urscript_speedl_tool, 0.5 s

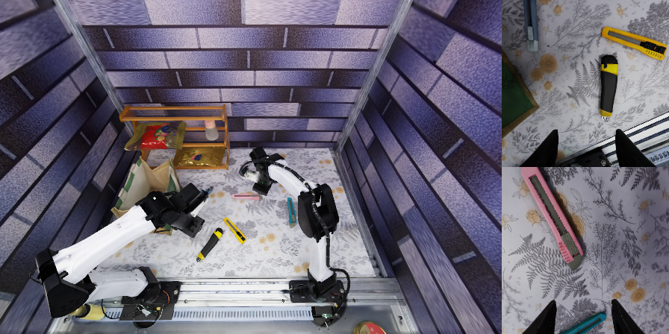R 54 777 529, -5 97 24, 43 -19 88, 53. L -209 705 318, 8 96 26, 87 6 -49, 54. Camera 880, 0 76 64, 100 0 0

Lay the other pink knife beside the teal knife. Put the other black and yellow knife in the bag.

speedl(in_tool([0.102, -0.004, 0.035, 0.15, -0.03, -0.49]), a=5) # right
rq_move(103) # right
speedl(in_tool([-0.035, 0.056, 0.107, -0.10, -0.09, 0.04]), a=5) # left
rq_move(96) # left
